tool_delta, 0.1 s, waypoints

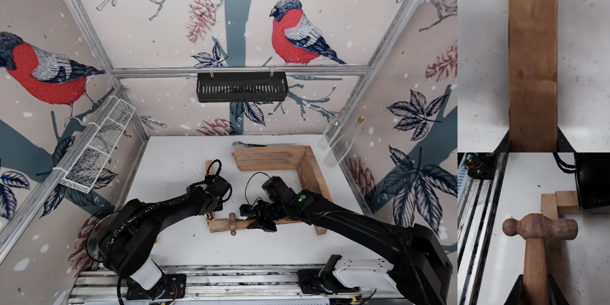R 74 675 225, -66 75 -7, -9 2 100, 24. L -85 764 343, -7 91 40, 99 3 10, 34. Camera 798, 0 77 64, 100 1 0

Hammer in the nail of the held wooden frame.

R493515488513500494476 L497500501501499501466
